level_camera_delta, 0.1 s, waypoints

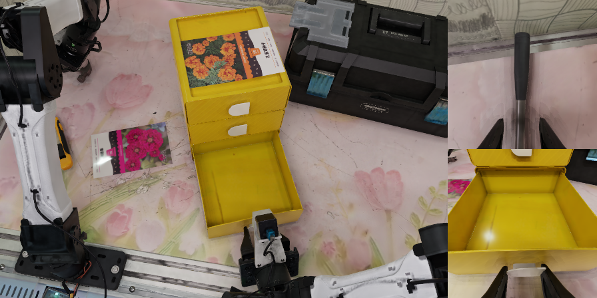R 68 701 201, -18 43 89, 98 -1 20, 38. L -382 720 631, -55 83 13, 29 3 96, 39. Camera 744, 1 88 48, 100 -1 0

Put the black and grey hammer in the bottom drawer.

R502500501499500499489 L493503504503501498501
